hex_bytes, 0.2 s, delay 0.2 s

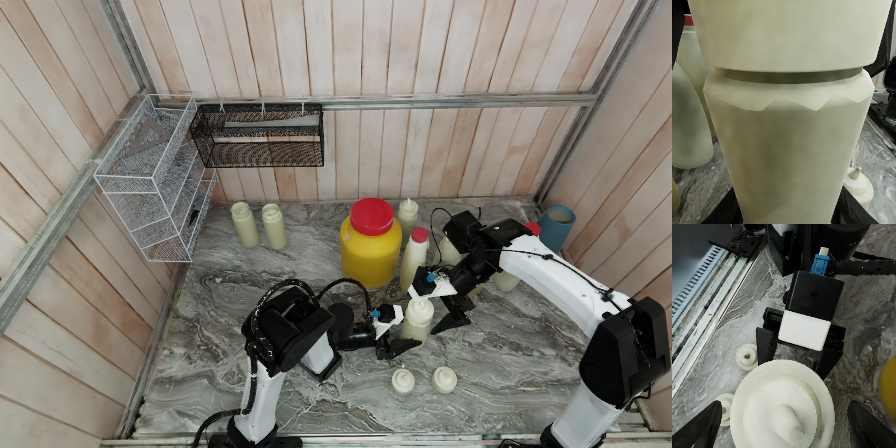R 166 722 380, -63 74 -24, -38 -2 93, 93. L 152 806 376, 99 3 10, 10 1 -99, 57. Camera 911, -2 75 66, 100 3 0

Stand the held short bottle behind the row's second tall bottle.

8098037F58057FD7FA010800800800800800800D39
